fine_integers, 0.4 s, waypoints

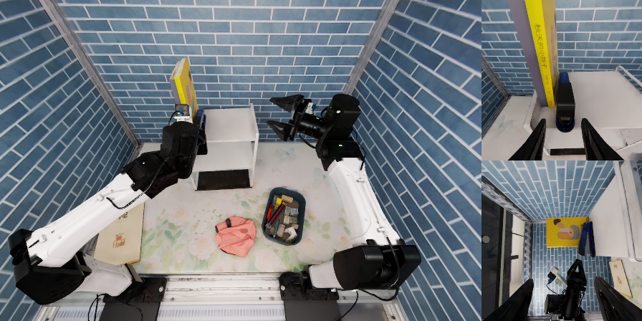R 400 -163 481, 52 85 1, -1 1 -100, 76. L 387 89 417, 97 5 -25, 4 -100 -1, 45. Camera -56 -58 802, 64 -1 -77, -1 -100 1
40047,-16254,48130,-15185,4390,-4192,7595,38717,8913,41661,-24525,-412,-19037,4532

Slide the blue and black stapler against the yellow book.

40050,-16254,48119,-15188,4387,-4195,7618,34898,8891,42284,-24490,-673,-18730,4622
